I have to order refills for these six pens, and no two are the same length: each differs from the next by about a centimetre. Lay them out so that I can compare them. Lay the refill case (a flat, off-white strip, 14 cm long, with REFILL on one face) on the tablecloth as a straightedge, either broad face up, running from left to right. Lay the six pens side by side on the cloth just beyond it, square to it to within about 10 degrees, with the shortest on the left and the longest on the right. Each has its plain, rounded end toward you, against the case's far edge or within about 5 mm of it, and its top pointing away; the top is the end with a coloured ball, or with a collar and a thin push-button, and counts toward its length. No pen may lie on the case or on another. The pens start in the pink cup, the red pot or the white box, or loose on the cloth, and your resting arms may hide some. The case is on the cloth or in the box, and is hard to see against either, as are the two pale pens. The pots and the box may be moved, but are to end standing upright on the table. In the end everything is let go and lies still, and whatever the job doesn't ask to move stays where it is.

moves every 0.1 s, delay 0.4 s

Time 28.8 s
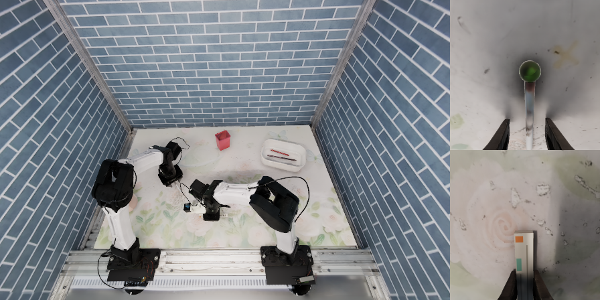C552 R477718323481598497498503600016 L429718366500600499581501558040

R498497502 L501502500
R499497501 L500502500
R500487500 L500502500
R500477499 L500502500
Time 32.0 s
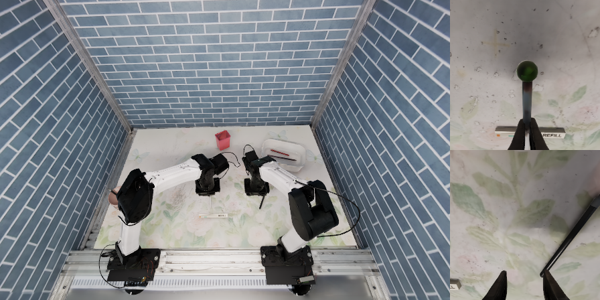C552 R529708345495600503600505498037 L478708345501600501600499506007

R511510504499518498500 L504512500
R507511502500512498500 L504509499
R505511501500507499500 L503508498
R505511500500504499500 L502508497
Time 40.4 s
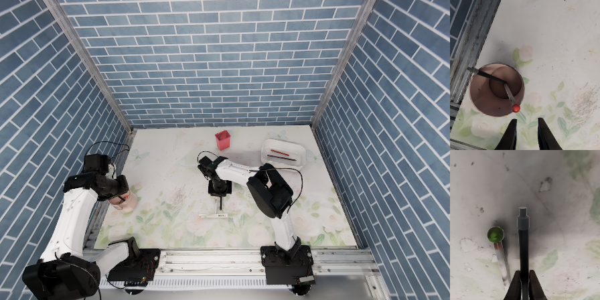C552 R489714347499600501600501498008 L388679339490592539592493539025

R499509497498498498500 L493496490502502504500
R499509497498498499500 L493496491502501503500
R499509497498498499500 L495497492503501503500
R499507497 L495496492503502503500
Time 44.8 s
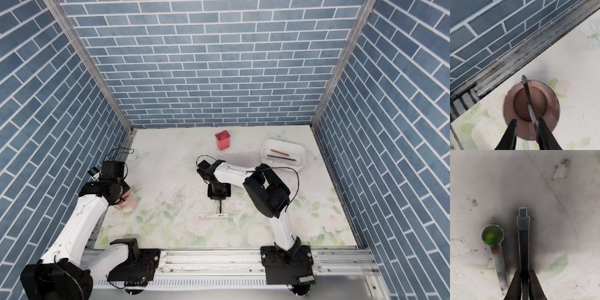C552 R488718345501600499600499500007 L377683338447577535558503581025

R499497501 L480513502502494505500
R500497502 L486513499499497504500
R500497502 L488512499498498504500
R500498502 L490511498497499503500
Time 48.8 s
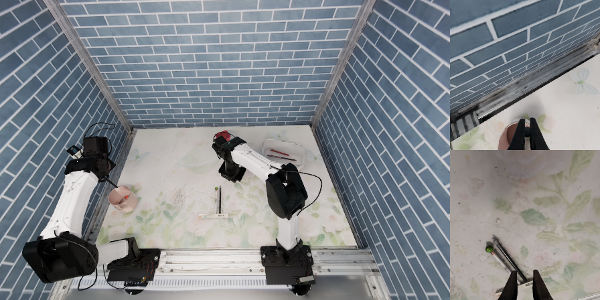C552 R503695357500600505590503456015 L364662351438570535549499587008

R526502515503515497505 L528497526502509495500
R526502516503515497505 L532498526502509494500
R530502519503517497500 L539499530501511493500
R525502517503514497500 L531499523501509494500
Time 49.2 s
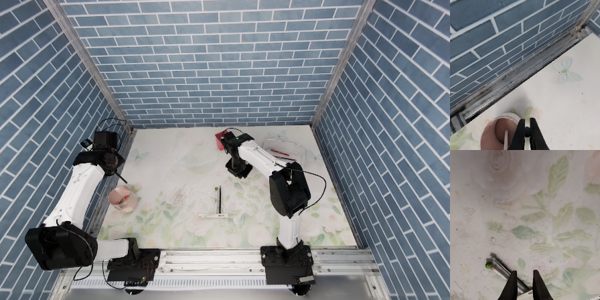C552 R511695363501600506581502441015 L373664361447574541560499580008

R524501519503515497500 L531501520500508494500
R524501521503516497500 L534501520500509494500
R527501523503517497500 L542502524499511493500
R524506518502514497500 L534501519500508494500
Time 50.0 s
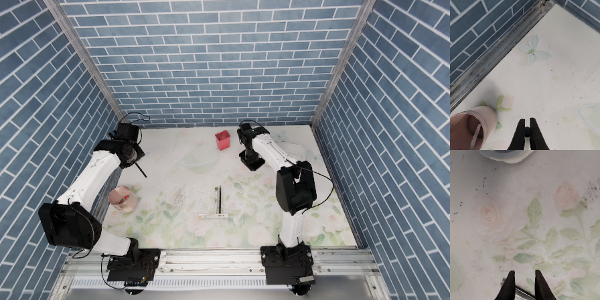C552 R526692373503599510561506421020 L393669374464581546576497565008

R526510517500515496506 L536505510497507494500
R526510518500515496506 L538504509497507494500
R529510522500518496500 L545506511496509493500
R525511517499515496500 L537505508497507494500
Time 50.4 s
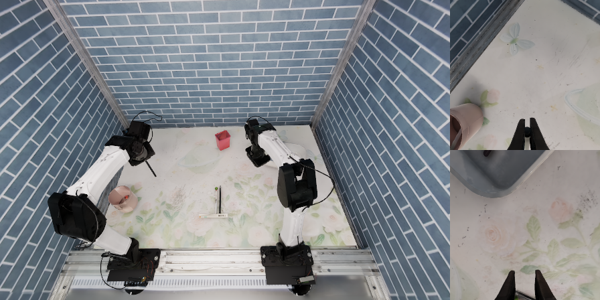C552 R533692378505599512549508413020 L404673377472584546582497557008

R526511516498515496500 L536506504496507495500
R527511515498516496500 L539507501496507495500
R530511519499518497500 L546508502495509494500
R526513514498515496500 L538507501496506495500
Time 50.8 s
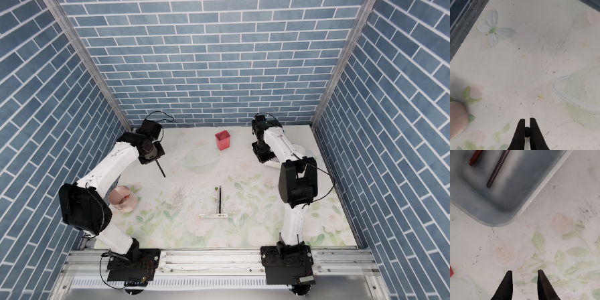C552 R540691384506599514537511408025 L415676380480588543587496549008

R527513514498515496505 L537507500495506495500
R527512515498516496505 L538508498494506495500
R530512518498518497500 L545509498494508495500
R525513513498514497500 L537508497495506496500
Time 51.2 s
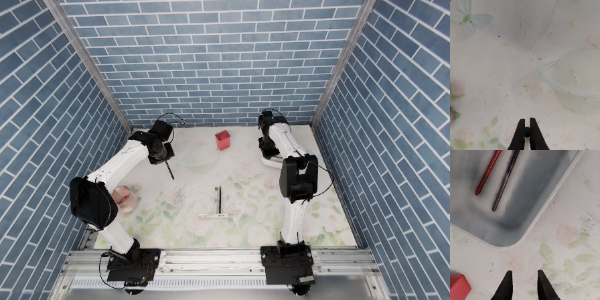C552 R547690390508599514523512403025 L426680380486591540591496540008

R527514513497515497500 L536509493494506496500
R527514513497516497500 L537509490493506496500
R530513518498518497500 L543511488492507496500
R525515512497515496500 L536509489493506497500
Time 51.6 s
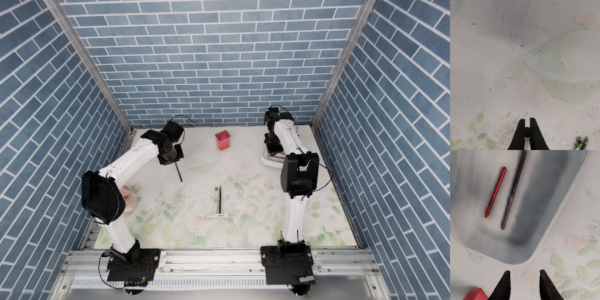C552 R554690395510598515509514401029 L437684380492593535594496533008

R526522510496515496500 L535511487492506497500
R526528511495516497500 L535511486492506497500
R530532515495517497500 L540513484491507497500
R525530511495514497500 L534510486493505498500
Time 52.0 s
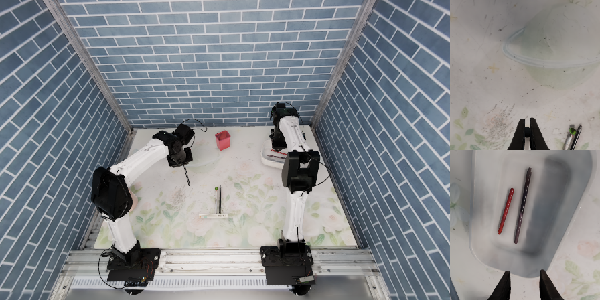C552 R562689401512598516495516401029 L447688377497596529597496524008

R519534504494510497500 L533511481491505499500
R510536498494507497500 L531511477490505499500
R508541499494505497500 L534513473489506500500
R506540498494504497500 L527511476490505500500
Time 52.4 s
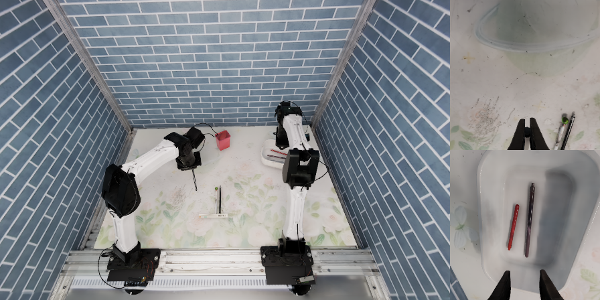C552 R569692406514598514482516403029 L458693373500598522599496516008

R506540501495503497500 L527512474490505501500
R505540501495502497500 L527512473489505501500
R505543500495502497500 L531514470488506501500
R505540499495502497500 L526512474489504501500
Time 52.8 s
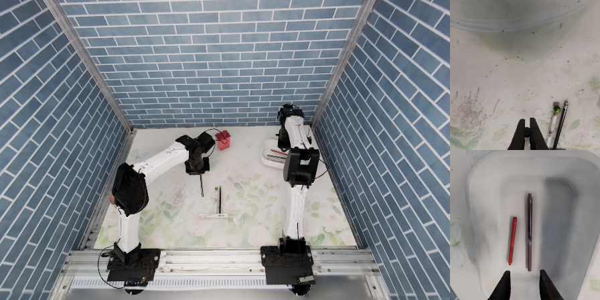C552 R572698405515598510476513404029 L467697367501599514600498509008

R505533498495502497500 L516518479492502501500
R505526499496502497500 L505523487495499501500
R505522499496502497500 L501519492497498501500
R505522498496502497500 L501519493498497500500
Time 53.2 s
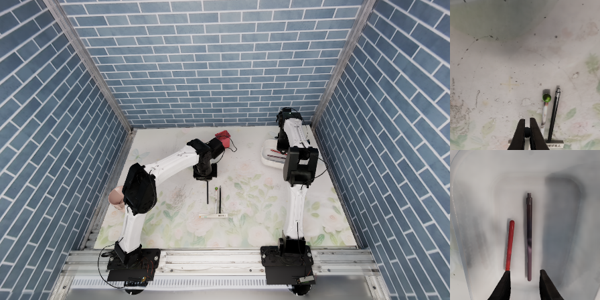C552 R572704406515599509476512404029 L475702361501600505600499501008

R505522497495502497500 L504517494
R505522497496502497500 L504519496
R504520497496502498500 L505517499
R503513497497501498500 L506513503
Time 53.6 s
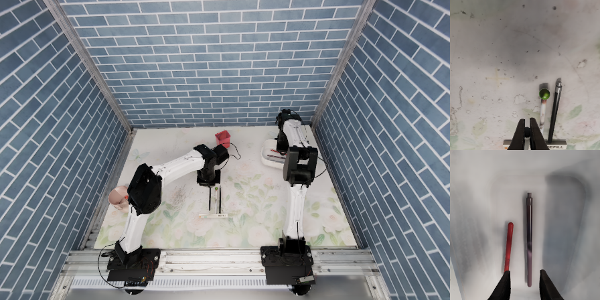C552 R572705406515599509476512404029 L477707356499600500600501498008

R502504499 L505515502
L505517501
R501498500 L505518500
L505515500
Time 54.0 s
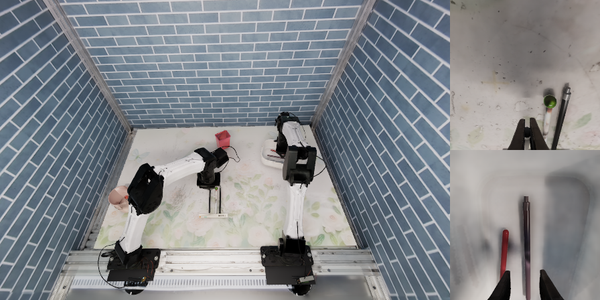C552 R573711406516599505475509404029 L476712356499600499600501499008

R500498500 L505513498
R499498500 L504512497
R499498500 L504509495
R499498500 L503505494
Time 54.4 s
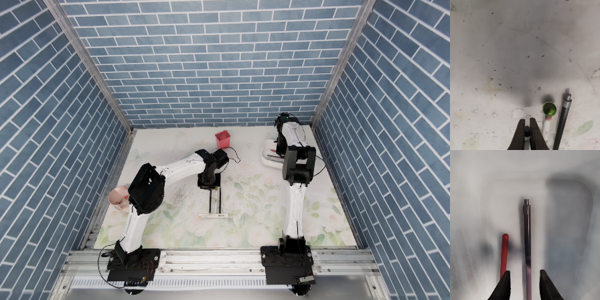C552 R573712406518598505474509404029 L477714356500600500600500499008

L503504494
R500498500 L502503495
L502503495
L502503495
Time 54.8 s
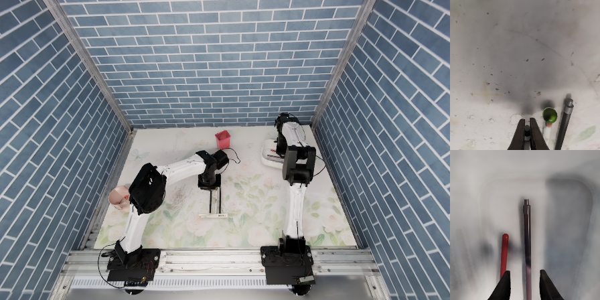C552 R573712406518598505474509404029 L477716357500600501600500499008

L502503495
L502503494
R500498501 L502502495
L502502496
L502501497
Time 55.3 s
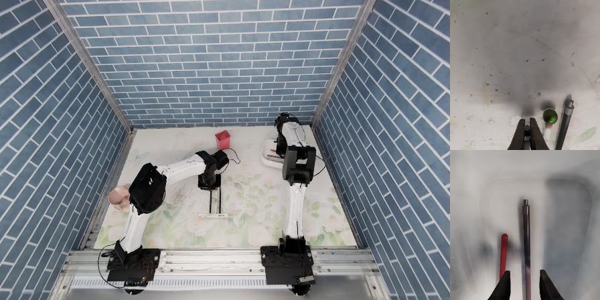C552 R573712406518598505474509404029 L477716356500600501600500499008

hold
hold
hold
hold
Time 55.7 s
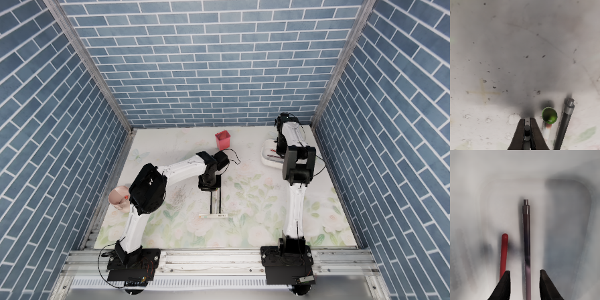C552 R573711406518598505474509404029 L478717355501600500600499501008

R498502499
R495506498500499501500
R496510498
R497512498
R497511500
R497507501
R497508501
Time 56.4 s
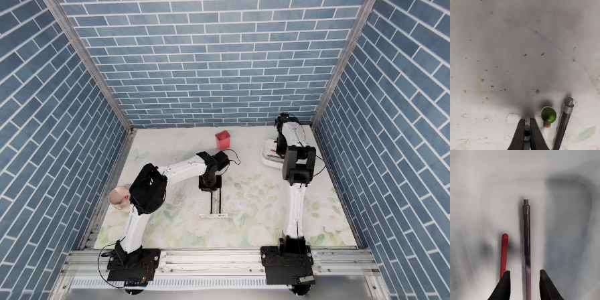C552 R573712405518598504474509404029 L478717355501600500600499501008

R497509501
R497509501
R497508501
R497506500
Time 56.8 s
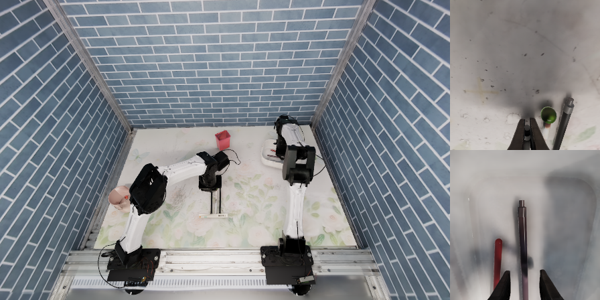C552 R573715405518598504474508404029 L478717355501600500600499501008

R497506499
R497505499
R497504499
R497504499
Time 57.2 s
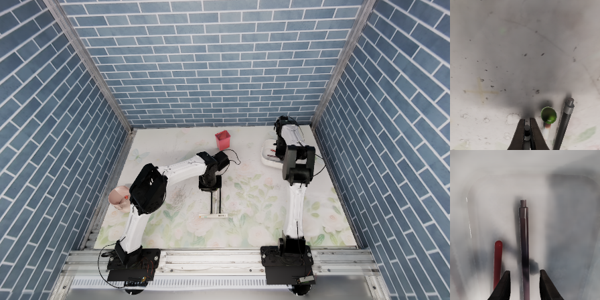C552 R573716405518598505474509404029 L478717355500600499600500501008

R497503499
R497501500
R497500500
R497500499
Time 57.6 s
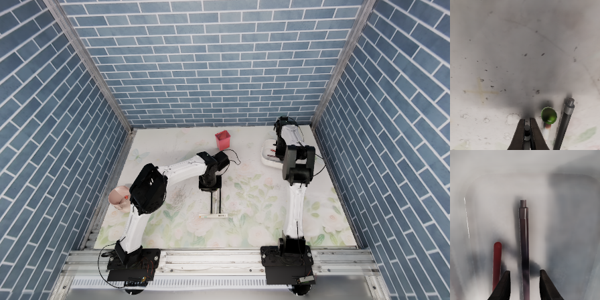C552 R573717405518598505475509404029 L478717355500600499600500501008

R497500499 L501499501
R497500499 L501499501
R498500500 L501499501
R498500500 L501499502
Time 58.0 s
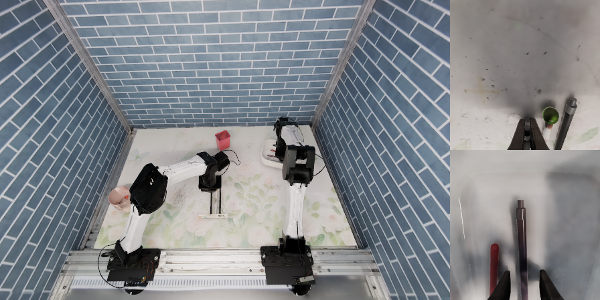C552 R573718405517598504475509404029 L477717355500600499600500501008

R498500500 L501499501
R498500500 L501499501
L501499501
L501499501
L501499501
hold
L501499501
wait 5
L501500501
R499501500 L500502501
R499501500501500500477 L500502501501500500506
R499501500500500500477 L500502501501500500506
R500500503501500500488 L500502500500500500505
R503500504 L499502498
R503500504 L498502497
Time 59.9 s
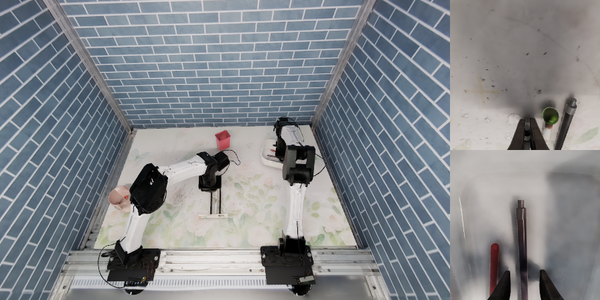C552 R573718404517598504475508404024 L478717355500600499600500501008

R503499504 L498502497
R504492503 L498492498
R505485502501499499500 L498482498
R506475500501499498500 L492461502499503500500
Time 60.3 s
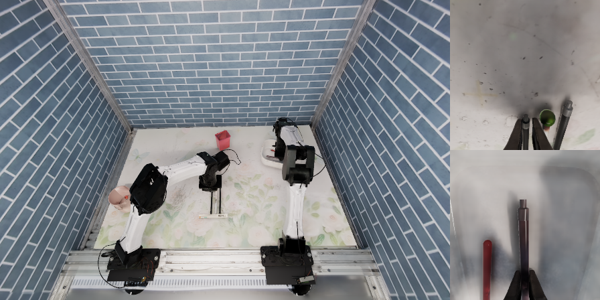C552 R572718404516599503475507403008 L478717356501600500600499501013

R505468496501500498500 L487442506500505499500
R505466494501500498500 L476446512500509498500
R505464493 L463455517501511497500
R506461493502500497500 L456470519500513498500
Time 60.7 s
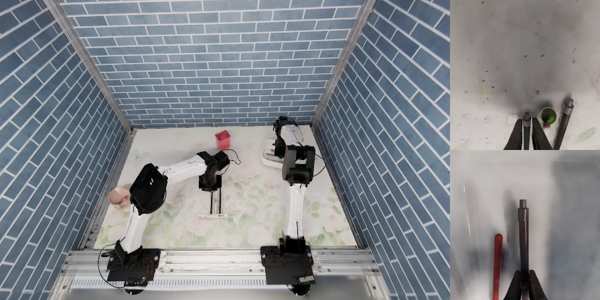C552 R571716406515599507476511404008 L478716355500600500600500501013

R505465494503500497500 L466482512499512498500
R503460491503498497500 L468487508498514498500
R500454489503497497500 L467486506498516497500
R498449488504495497500 L463482509499517496500
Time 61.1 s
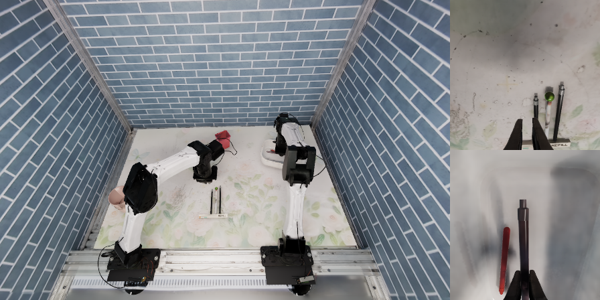C552 R571711407515598508476512404008 L472703362502600502600498494013

R499455489504496497500 L469482508500513496500
R494464485502493497500 L468482505500514496500
R489474481501489496500 L467484501499516497500
R484482476499486496500 L461484500499518497500
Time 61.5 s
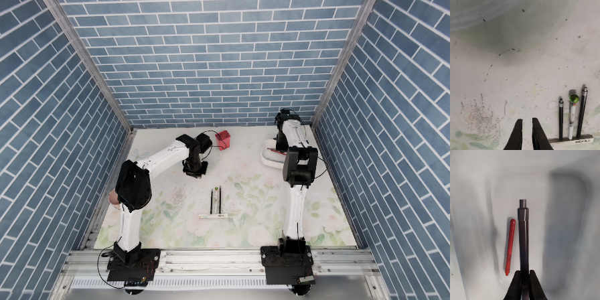C552 R571703406515598511478515404008 L461701367503600501598498483013

R487487479498488496500 L468484500500514497500
R488488483500488496500 L466484498500514496500
R488491484501487496500 L466483496500516496500
R486494479500485496500 L461483495500518496500
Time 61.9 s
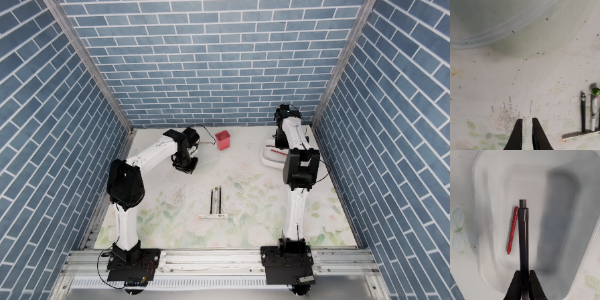C552 R566694403515598515485517403008 L450698371504600501596496471013

R489491485501488497500 L468485496500514496500
R489490486502487497500 L468485493500515496500
R488492485501487497500 L469485491500516495500
R485494480500485497500 L464484488500518495500
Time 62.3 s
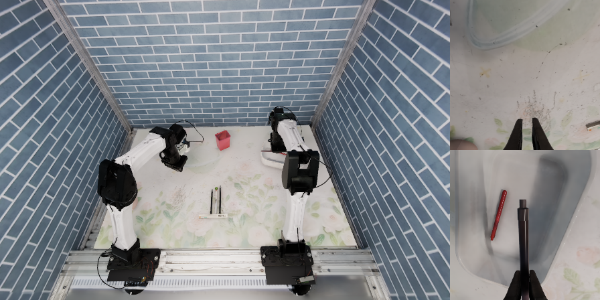C552 R560694397514598514499514401008 L438696374505600500591495460013

R487493485501488497500 L470485490500514495500
R487493486501487497500 L470485487500515495500
R487493485501487497500 L471486484500517494500
R485494481500485497500 L467485480500519494500
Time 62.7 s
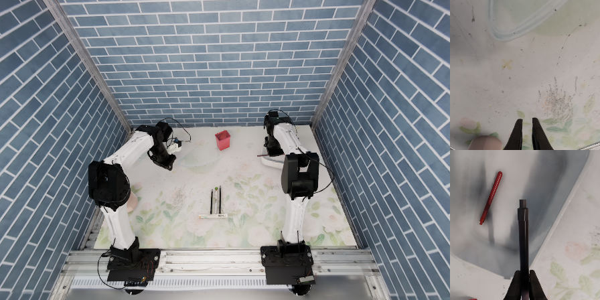C552 R555694394513598515511514402008 L428694374506600499586494450013

R489493484501488497500 L473485483501515494500
R489493485501488497500 L474484481501516494505
R488494485501487497500 L475485479501518493505
R485496481500485497500 L470485475501520493500
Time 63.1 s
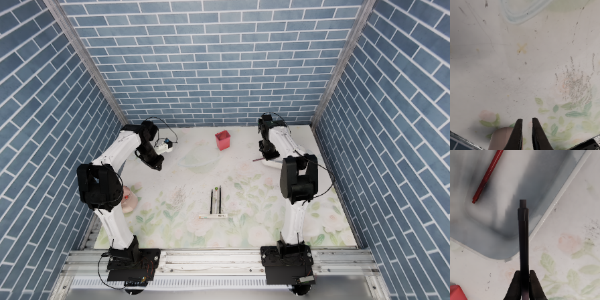C552 R547695388512598516526512404008 L414691372508600498578492438013

R488495484500488497500 L476487478501515493500
R488494484501488498500 L478486476502516493500
R488495484501487498500 L480486473502518492500
R485496480500485497500 L477485468502520491500
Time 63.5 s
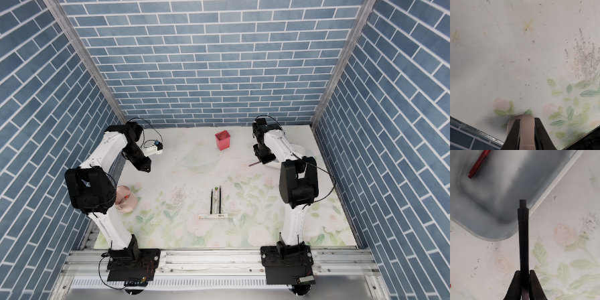C552 R541695384511598516539511409008 L402688369510599497569491428017

R489495485501488498500 L483486473502516492500
R488495485501488498500 L487486470502517491500
R487496484500487498500 L489486466503518490500
R483497480500485497500 L487485461503520489500
